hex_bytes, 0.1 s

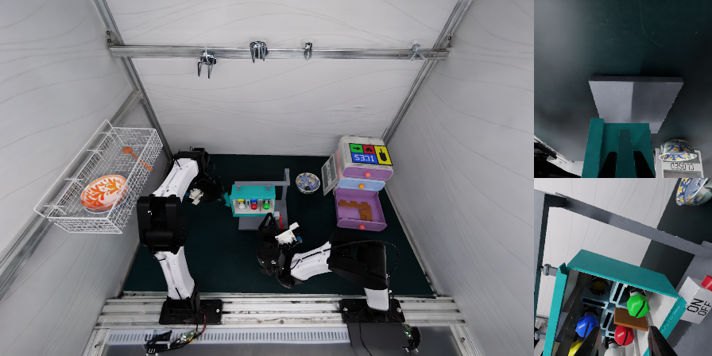R 25 712 402, 4 5 100, 33 94 -6, 37. L -167 721 486, 42 91 -1, -1 2 100, 10. Camera 865, 1 76 64, 100 -1 0

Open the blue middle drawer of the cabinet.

8628368007F68147B8932800800800800800800FFF
